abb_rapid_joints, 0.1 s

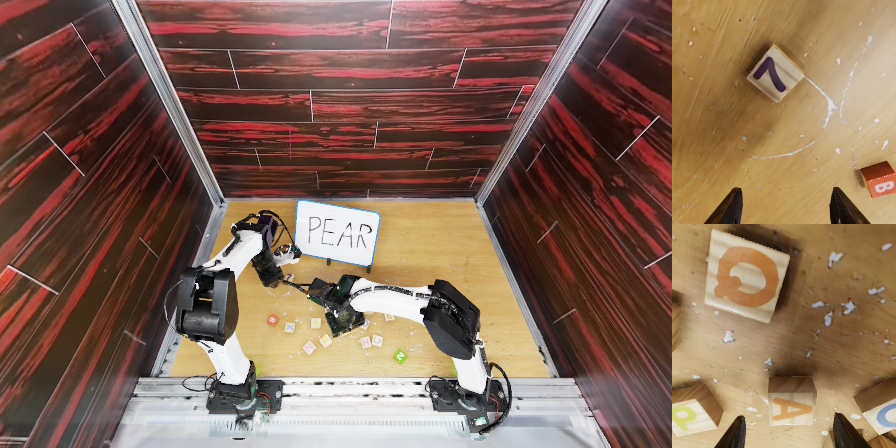R joints 62 117 86 -59 0 39, 173 30 34, -1 -2 -100, 40 -91 1, 52. L joints -7 102 75 -62 0 51, 318 270 74, -1 1 -100, -84 -55 0, 52. Camera -112 55 891, 63 0 -78, 0 -100 0
T_ROB_R: MoveAbsJ [61.9,116.8,85.7,-59.0,0.5,39.1], vmax, fine, tool0;
T_ROB_R: g_MoveTo 51.8;
T_ROB_L: MoveAbsJ [-6.8,101.8,74.7,-62.3,0.3,50.7], vmax, fine, tool0;
T_ROB_L: g_MoveTo 51.7;

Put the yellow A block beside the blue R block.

T_ROB_R: MoveAbsJ [61.5,117.5,83.4,-55.6,0.5,38.6], vmax, fine, tool0;
